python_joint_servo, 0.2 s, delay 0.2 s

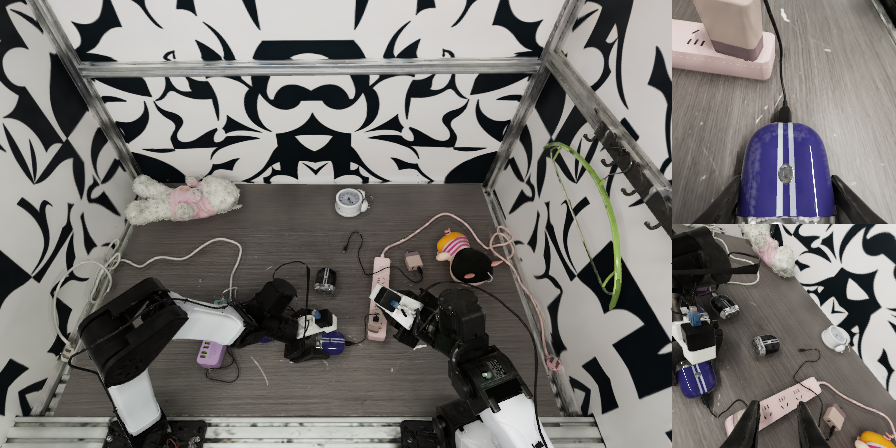R joints 19 30 32 -28 -20 -39, 214 -170 221, 69 60 -41, 72 -52 46, 28. L joints -44 106 42 17 35 30, 203 -41 19, -4 -79 -62, -100 1 5, 57. Camera -132 -67 891, 63 0 -78, 0 -100 0
right.servo_j([0.334, 0.523, 0.560, -0.482, -0.350, -0.673])
right.gripper.move(0.028)
left.servo_j([-0.775, 1.842, 0.726, 0.292, 0.603, 0.525])
left.gripper.move(0.057)

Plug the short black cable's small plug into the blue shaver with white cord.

left.servo_j([-0.758, 1.892, 0.764, 0.327, 0.633, 0.577])
left.gripper.move(0.016)
